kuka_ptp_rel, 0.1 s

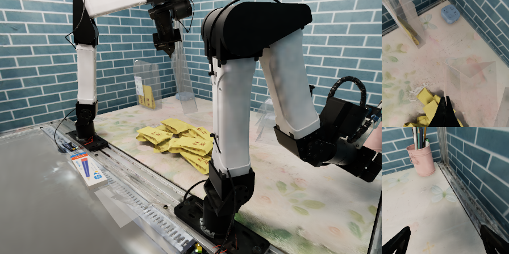R joints -32 86 22 42 -15 0, 347 -468 96, 89 -26 -37, -31 -95 -10, 92. L joints -32 99 114 -87 -34 -79, 339 198 296, 51 34 -79, 73 -66 19, 2. Camera -292 -502 377, 67 63 -39, 68 -73 0

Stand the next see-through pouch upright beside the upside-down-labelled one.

L: PTP_REL {A1 2.20, A2 0.76, A3 0.08, A4 -1.28, A5 0.61, A6 -2.16}
L: GRIP(0.0)
